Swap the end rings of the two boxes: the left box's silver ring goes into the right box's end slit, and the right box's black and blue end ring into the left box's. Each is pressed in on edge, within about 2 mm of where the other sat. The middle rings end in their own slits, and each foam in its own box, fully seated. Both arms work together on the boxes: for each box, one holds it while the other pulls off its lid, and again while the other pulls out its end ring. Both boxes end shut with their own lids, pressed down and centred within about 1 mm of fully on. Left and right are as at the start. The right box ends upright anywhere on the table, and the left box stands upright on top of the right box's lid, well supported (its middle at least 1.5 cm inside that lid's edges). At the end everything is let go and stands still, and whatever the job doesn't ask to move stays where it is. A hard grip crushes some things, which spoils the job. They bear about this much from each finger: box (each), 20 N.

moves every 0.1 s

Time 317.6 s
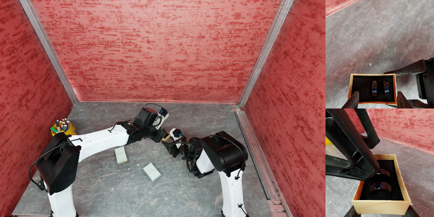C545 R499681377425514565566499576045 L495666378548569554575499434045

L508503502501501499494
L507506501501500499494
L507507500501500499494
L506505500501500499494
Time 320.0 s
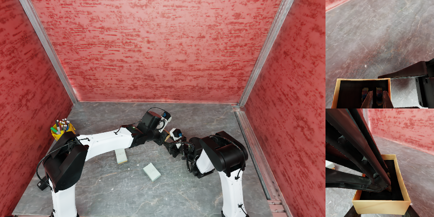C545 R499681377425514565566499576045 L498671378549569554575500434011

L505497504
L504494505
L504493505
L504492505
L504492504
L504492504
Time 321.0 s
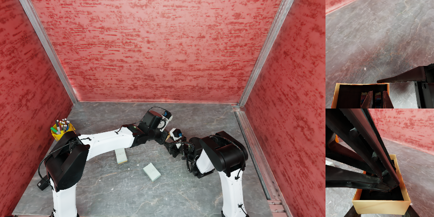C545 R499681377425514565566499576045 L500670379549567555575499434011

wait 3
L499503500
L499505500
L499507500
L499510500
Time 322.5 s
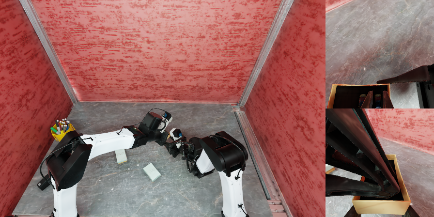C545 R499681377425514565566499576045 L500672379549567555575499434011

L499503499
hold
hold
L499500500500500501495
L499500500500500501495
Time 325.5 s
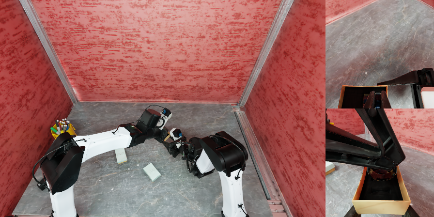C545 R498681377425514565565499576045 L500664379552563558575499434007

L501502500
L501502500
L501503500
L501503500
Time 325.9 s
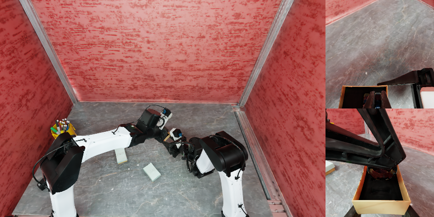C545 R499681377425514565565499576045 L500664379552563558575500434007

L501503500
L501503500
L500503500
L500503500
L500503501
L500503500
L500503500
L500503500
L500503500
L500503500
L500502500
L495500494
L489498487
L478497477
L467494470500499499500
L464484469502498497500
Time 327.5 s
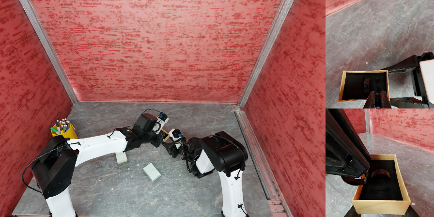C545 R498682376425515564564499576045 L494667373550566556575500434007

R499501498499501499500 L462488471502498498500
R497504495498501498500 L461494476502497498500
R497507492497501497500 L459501479502497498500
R497506492497501497500 L470500486502498498500
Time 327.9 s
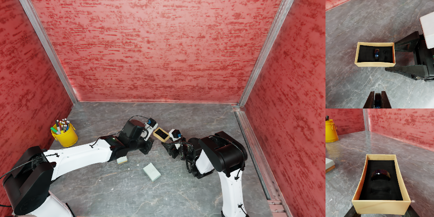C545 R498683376426518565566500575045 L481667365548566558577500436007

R494509487496501495500 L476506488502499497500
R493511485495501493500 L480512489503500497500
R491512481494501492500 L475522485502499497500
R491512481494501491500 L481529489502500497500
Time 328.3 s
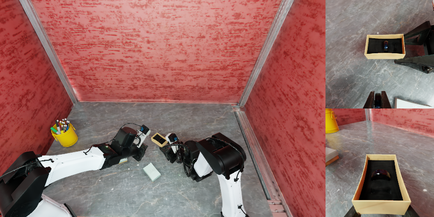C545 R495689371427527563566501575045 L473676360546568557578500437007

R492512481495502491500 L490528495504500496500
R493513483495502491500 L499525500505501495500
R496508488497502494500 L502516502505501496500
R498507491497502494500 L501516502504501497500
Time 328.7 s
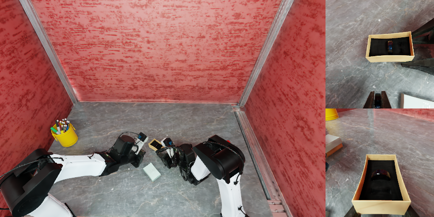C545 R492694366430536562567501575045 L472685359547567558578500437007

R499505492498502495500 L501512502504500497500
R497504491498501496500 L500515501503500497500
R497501492499500497500 L499515499
R499501494 L498512498
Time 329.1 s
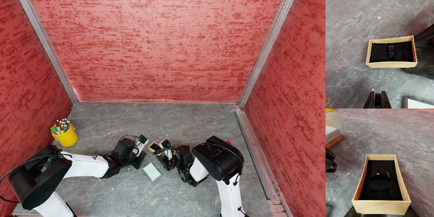C545 R491697364433541561567501574045 L472689360548565559578500437007

R500501496 L499509499
R499502496 L498509498
R498502496 L497510497
R498505496 L497510497
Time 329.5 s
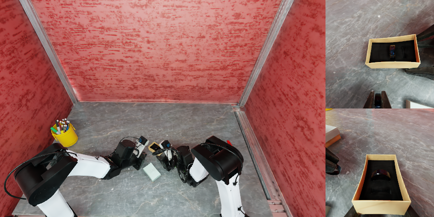C545 R492697364433541562568500573045 L473692360548564560578500437007

R499507496 L497510497
R499506496500499499500 L497508497
R499504497 L497507496
R498503497 L497506496
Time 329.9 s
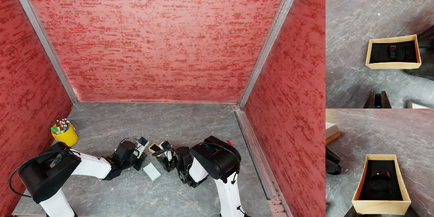C545 R492699364433542562568500573045 L473693361549564560578500437007

R498503497 L497505496
R499503497 L496505496
R499503497 L496505495
R499503497 L496505495
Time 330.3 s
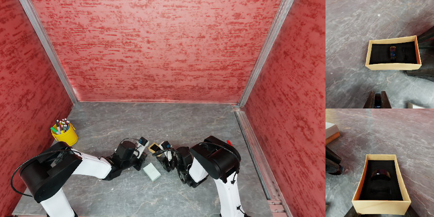C545 R492699364433541562568500573045 L473694361549563560578500437007

R499503497 L496505495
R499503497 L496504496
R500503497 L498501498
R500502497
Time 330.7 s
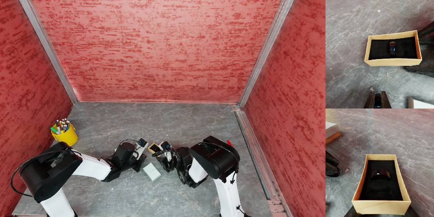C545 R491699364433541562568499574045 L472695360549564560578500437007

R501502498
R501502498
R501502498
R501502498
R500502499
R500502499
R500502499
R500502499
R500502499
R500502499
hold
R500502499
R500502499
R500502499
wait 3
R500502499500500500519 L500500500500500500517
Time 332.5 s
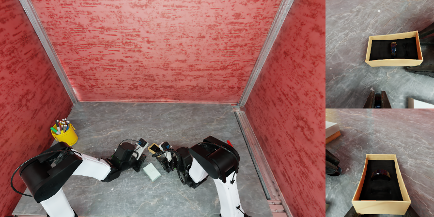C545 R491699364433541562568499574048 L472695360549564560578500437010

R500502499500500500519 L500500500500500500517
R500501499500500500512 L500499500500500500511
hold
hold
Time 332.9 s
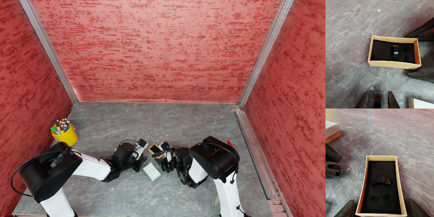C545 R491699364433541562568499574063 L472695359549564560578500437023

hold
R506495496 L502490502502500498500
R511490491 L503481503504500497500
R519480485 L503467505507501494500
R524471482 L502458506509501493500
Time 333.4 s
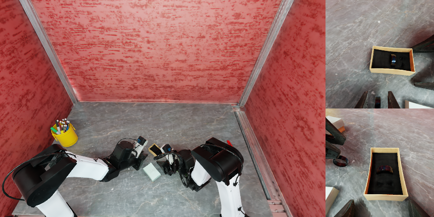C545 R495699358434545560567500574063 L472688361552558563578499437023

R519457489 L488469504506507497540
R512443501505501504500 L475484501501513501540
R506440508507500505500 L468499498497516505540
R512455517510500509500 L466508492494521508533
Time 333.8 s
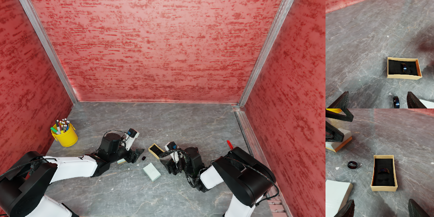C545 R499686355433542561567501574063 L463679365556554563575500434079

R519471526512499511500 L468510486493526509524
R518479529513499512500 L475507486494525507508
R513475526516497513500 L476501488496527506500
R506466523519496514500 L478497489497528505500
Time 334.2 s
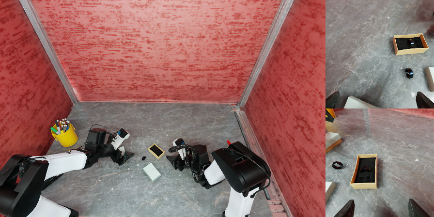C545 R506689361432538562569505572063 L450682364561562549563500422094

R503463522519496513500 L480497489497526504500
R502463523518497512500 L481501489496524504500
R499464523517498511500 L487507485494522503500
R499465522516499510500 L489510485493519503500
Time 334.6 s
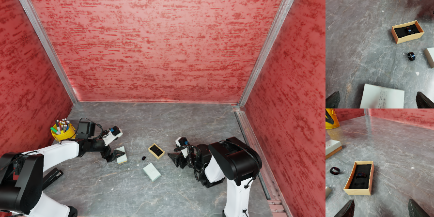C545 R507688365428529563567505574063 L441680365565565538549502413094

R498469520514499508500 L493513487494516501500
R498470518513500506500 L498513489496513500500
R498472517512500505500 L500514491496510499500
R499474516511501505500 L501511493497508499500
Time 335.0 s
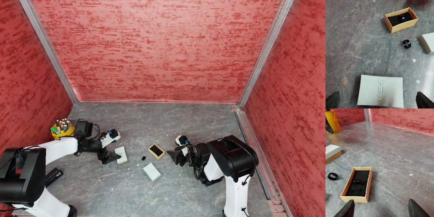C545 R507686367427525563566504575063 L439683362567568530541500409094

R499476514510501504500 L502509496498506498500
R499477514509501504500 L503509498498505498500
R499476514509501504500 L504509498498504498500
R500477513509501504500 L504509498498504498500
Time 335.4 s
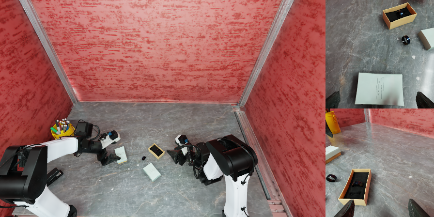C545 R506686368426524563566503575063 L438685362567569529539500408094

R500478512508501504500 L504508499499503498500
R500479511508501504500 L504507499499503498500
R500478511508501504500 L504506498498503498500
R500478511508501504500 L504507497498503498500
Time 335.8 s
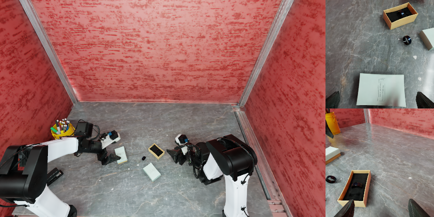C545 R506685369426523564566503575063 L438685362567568529539501408094

R501480510508501503500 L504507497497503498500
R502485507506501502500 L504507497497503497500
R502490503504500501500 L504505497498502498500
R500494501 L503501498
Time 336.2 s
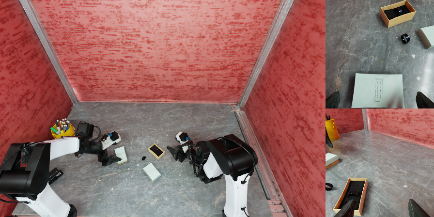C545 R506681371426518565566500575063 L439687361568568526537498407094

R500496500 L502498500
R500496500 L502499500
R500497500
R500497501
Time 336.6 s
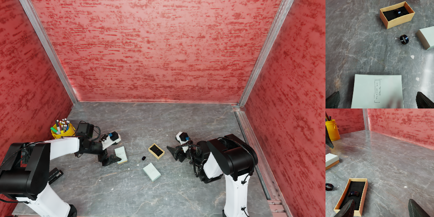C545 R506681371426517565566500575063 L439687361569568526537498407094

R500498501
hold
hold
hold
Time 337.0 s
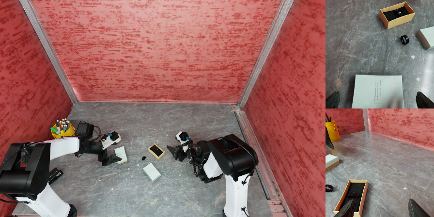C545 R506680371426517565566500575063 L439687362569567526537499407094

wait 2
L499506499
L499512499499501500500
L499513499
L500516498
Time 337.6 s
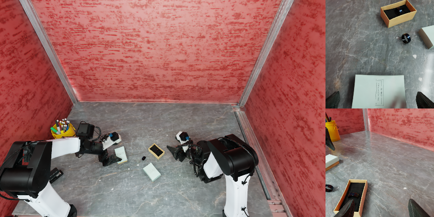C545 R506681371426517565566500575063 L439689362569568526537498407094

L501514498
L501513498
L501511498
L500511498
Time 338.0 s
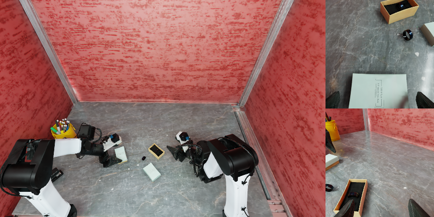C545 R506681371426517565566500575063 L439691362569568526537498407094

L500512498
L501512498
L501510498
L501507498
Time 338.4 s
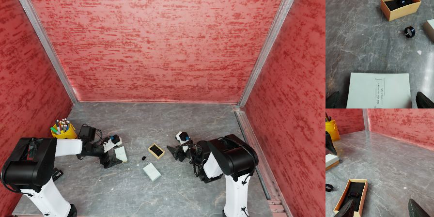C545 R506681371426517565566500575063 L439694362569568526537499407094

L500505498
L500505497
L500505496
L501505496
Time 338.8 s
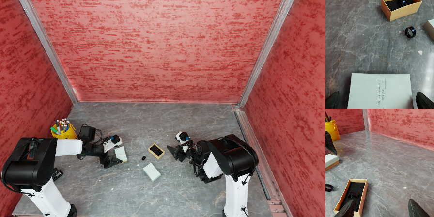C545 R506681371426517565566500575063 L439694362569568526537499407094

L501504496
L500503498
hold
hold
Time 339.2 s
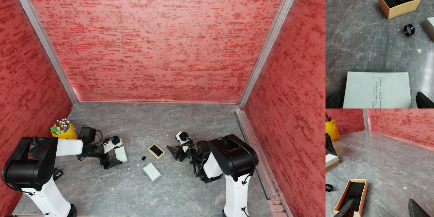C545 R506681371426517565566500575063 L439695361569568525536498407094

hold
hold
L500499500500500500495
L500499500500500500495
L500499500500500500494
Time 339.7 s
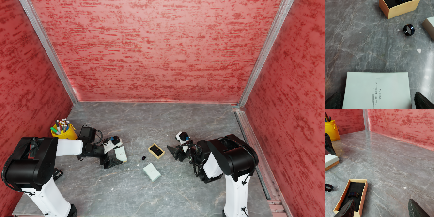C545 R506681371426517565566500575063 L439695361569568525536498407090

L500499500500500500494
L500499500500500500494
L500500500500500500494
L500500500500500500494
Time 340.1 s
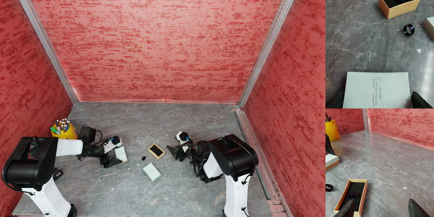C545 R506681371426517565566500575063 L439695361569568525536498407081

L500499500500500500494
L500499500500500500495
L500499500500500500495
hold
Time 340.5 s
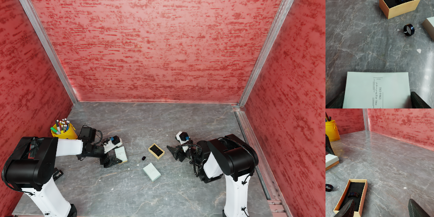C545 R506681371426517565566500575063 L439695361569568525536498407079

L500500500500500500507
L500491502503500500500
L500482504507500500500
L501462508514500500500
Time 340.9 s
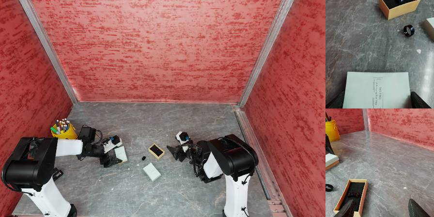C545 R506681371426517565566500575063 L439692362569567527536501407079

L502442512520499500500
L519440517518495500500
L535448519512490500500
L544468520503487499500
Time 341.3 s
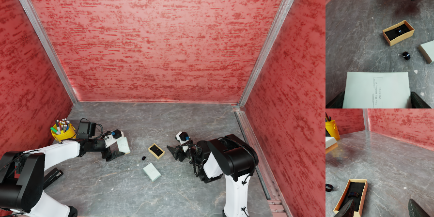C545 R506681371426517565566500575063 L448678363570562536535514407079

L541479524499482499500
L534479531498479499500
L520480531501481500500
L521481532501481499500
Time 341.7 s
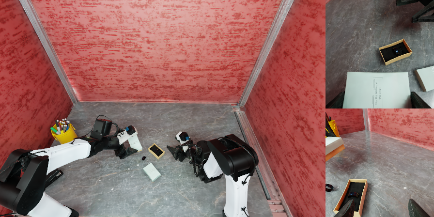C545 R506681371426517565566500575063 L460675365566564539544509411079

L525484530500481499500
L533483531499481499500
L526482527502484499500
L524481527502483499500
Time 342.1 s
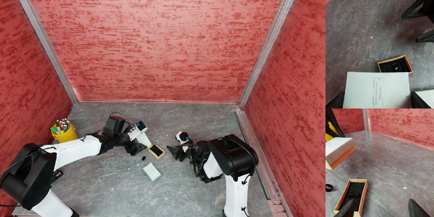C545 R506681371426517565566500575063 L471673369562566542552505415079

L526482527500482499500
L534482530499480499500
L526484524500484498500
L524486522499483498500
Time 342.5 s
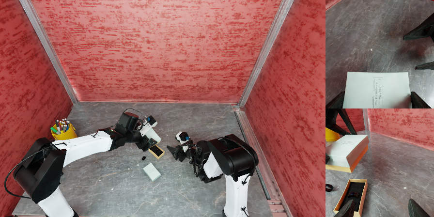C545 R506681371426517565566500575063 L482670372559567546560502420079

L521488522498483499500
L526486525499482499500
L520486519501486499500
L516492516501487499500
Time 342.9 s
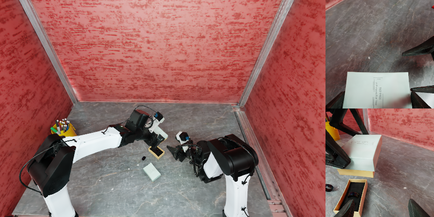C545 R506681371426517565566500575063 L490669375555569548567499426079

L510497516500487500500
L512499518501488500500
L508497516502490499500
L505496514503492499500
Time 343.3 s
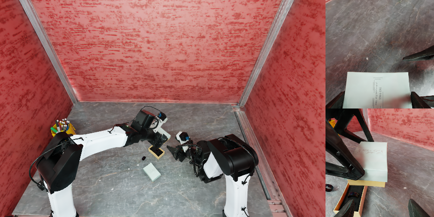C545 R506681371426517565566500575063 L493672376551571548571497429079

L502496514504492499500
L502497515505493499500
L502497514505493499500
L503497514506494498500
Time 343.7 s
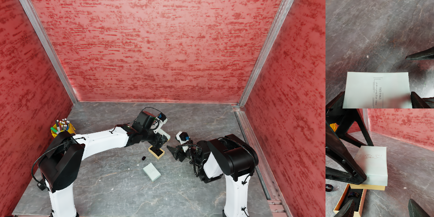C545 R506681371426517565566500575063 L493674377549572548572497431079

L503497513506495498500
L503497513506495498500
L502499512506495498500
L501500511505495499500
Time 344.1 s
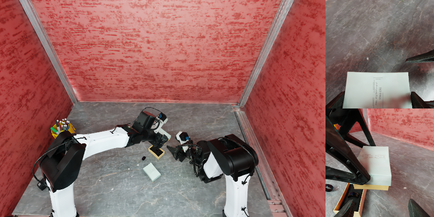C545 R506681371426517565566500575063 L493674377550571549572497431079

L501499511505495499500
L501498511505495499500
L501497511505495499500
L501496510505495499500
